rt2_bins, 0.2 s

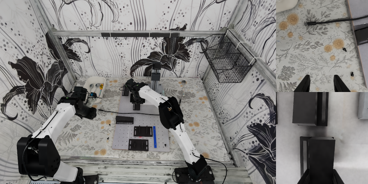R 483 -40 48, 36 -2 -93, -12 -99 -2, 29. L 334 249 146, 32 -12 -94, -37 -93 -1, 38. Camera -128 -11 869, 65 -3 -76, -7 -100 -2

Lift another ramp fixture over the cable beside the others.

0 128 128 126 127 129 128 188 128 128 128 128 128 128 148
